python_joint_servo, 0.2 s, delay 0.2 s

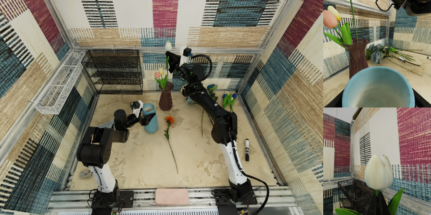R joints 24 139 135 35 -23 14, 592 19 446, 58 66 47, 76 -65 -3, 4. L joints -7 104 42 63 48 -1, 423 126 189, 57 -82 0, -82 -57 1, 77. Camera -115 65 884, 62 -1 -78, -2 -100 0
right.servo_j([0.418, 2.426, 2.361, 0.618, -0.393, 0.248])
right.gripper.move(0.004)
left.servo_j([-0.125, 1.816, 0.739, 1.096, 0.845, -0.010])
left.gripper.move(0.077)

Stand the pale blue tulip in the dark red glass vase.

right.servo_j([0.427, 2.460, 2.197, 0.708, -0.389, 0.194])
right.gripper.move(0.000)
left.gripper.move(0.035)
